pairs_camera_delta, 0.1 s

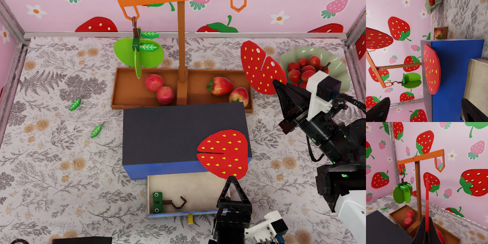R 200 -77 642, -60 -76 25, 79 -55 26, 3. L 103 159 691, 7 -77 64, 0 64 77, 95. Camera 867, -1 -43 -90

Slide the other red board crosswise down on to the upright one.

R: position x=+0 y=-2 z=-5 rotation rx=+1.7 ry=+0.5 rz=-0.2 grip=-3 | L: position x=-1 y=+0 z=+1 rotation rx=+0.1 ry=-0.6 rz=+0.4 grip=+1
